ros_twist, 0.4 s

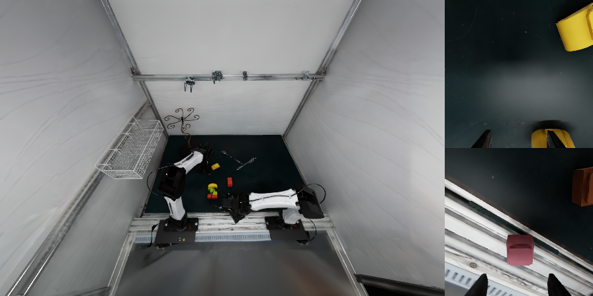R 35 -36 63, 0 1 -100, 54 -84 -1, 55. L 310 179 71, 1 -1 -100, 1 -100 1, 53. Camera -133 65 886, 64 -1 -77, -2 -100 0

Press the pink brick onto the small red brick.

right_twist: {linear: {x: 0.000, y: -0.008, z: -0.070}, angular: {x: 0.00, y: 0.00, z: 0.00}}
right_gripper: {position: 0.056}
left_twist: {linear: {x: 0.000, y: 0.000, z: 0.000}, angular: {x: 0.00, y: 0.00, z: 0.00}}
left_gripper: {position: 0.054}
